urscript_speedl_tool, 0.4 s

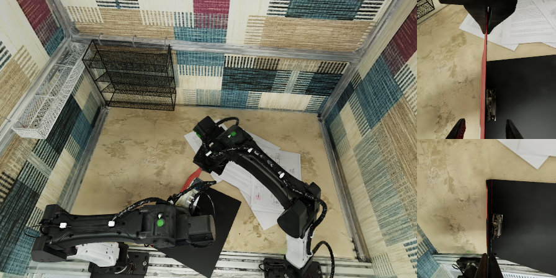R 0 747 395, -32 94 14, 84 35 -41, 2. L -53 715 260, 10 70 71, 87 29 -41, 40. Camera 967, 2 82 57, 100 -3 0

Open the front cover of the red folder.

speedl(in_tool([0.004, 0.007, -0.003, 0.01, 0.00, -0.05]), a=5) # right
rq_move(255) # right
speedl(in_tool([-0.007, 0.003, 0.051, 0.09, -0.01, 0.08]), a=5) # left
rq_move(174) # left
